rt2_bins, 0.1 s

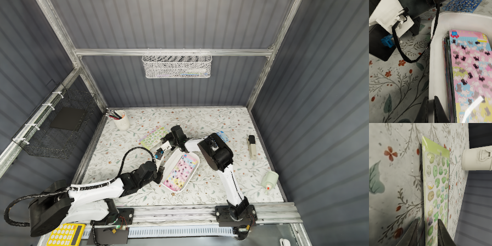R 421 84 29, 41 73 -54, 41 38 83, 25. L 216 68 66, 61 -46 -65, -53 -84 10, 6. Camera -126 -47 876, 64 -1 -77, -2 -100 0

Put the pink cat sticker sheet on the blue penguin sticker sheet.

0 125 120 140 126 131 128 169 128 128 128 128 128 128 255
